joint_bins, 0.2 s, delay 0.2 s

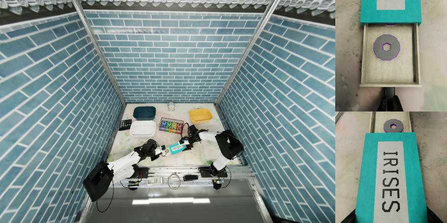R joints 26 99 43 -25 -44 -78, 200 -76 19, -20 68 -71, 95 30 1, 71. L joints -40 60 17 -16 18 27, 139 119 23, 17 -55 -82, -96 -30 0, 9. Camera -107 61 891, 63 -1 -77, -1 -100 1

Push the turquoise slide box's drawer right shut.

128 128 128 128 128 128 170 119 145 137 138 123 120 0
